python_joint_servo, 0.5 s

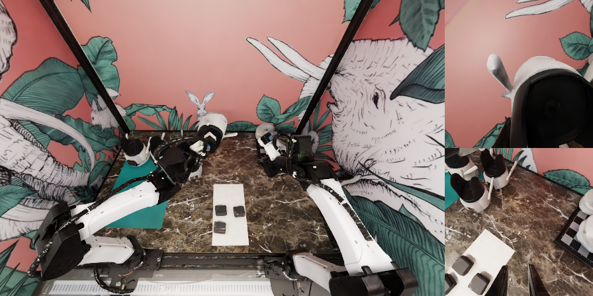R joints 11 72 71 -44 -22 -19, 329 -175 259, 57 49 -66, 63 -77 -2, 23. L joints -41 80 53 32 -28 49, 382 72 342, 97 -24 9, -11 -69 -72, 17. Camera -56 -34 795, 64 3 -77, 6 -100 1
right.servo_j([0.197, 1.263, 1.243, -0.761, -0.388, -0.338])
right.gripper.move(0.023)
left.servo_j([-0.717, 1.388, 0.928, 0.566, -0.487, 0.860])
left.gripper.move(0.017)

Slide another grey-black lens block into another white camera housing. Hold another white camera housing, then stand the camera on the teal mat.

right.servo_j([0.387, 1.311, 1.264, -0.886, -0.163, -0.103])
right.gripper.move(0.024)
left.servo_j([-0.621, 1.210, 0.913, 0.236, -0.484, 0.629])
left.gripper.move(0.000)
